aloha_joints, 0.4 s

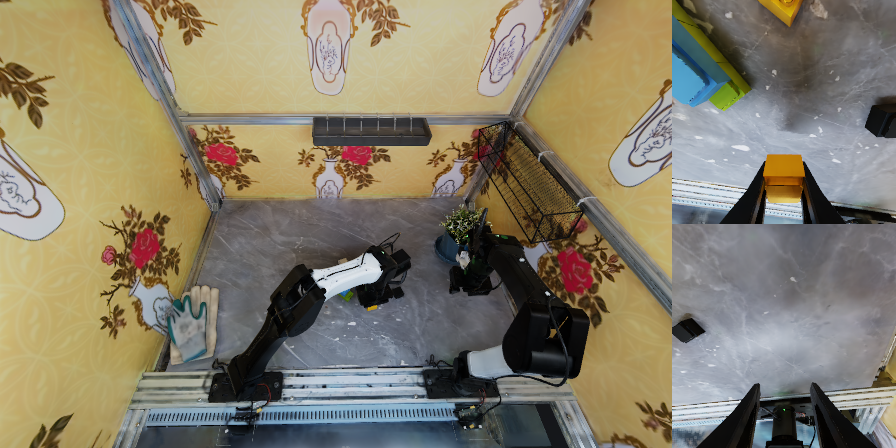R joints -9 83 63 -72 -1 0, 230 -340 117, -1 0 -100, -15 -99 0, 53. L joints -59 129 108 -71 2 -72, 221 -65 57, -4 1 -100, 23 -97 -2, 31. Camera -133 58 885, 64 -1 -77, -2 -100 0
[-1.026, 2.250, 1.889, -1.231, 0.033, -1.258, 0.33, -0.155, 1.445, 1.108, -1.254, -0.012, -0.004, 0.57]

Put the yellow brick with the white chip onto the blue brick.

[-0.892, 2.094, 1.710, -1.170, 0.022, -1.518, 0.00, -0.155, 1.445, 1.108, -1.254, -0.012, -0.004, 0.59]
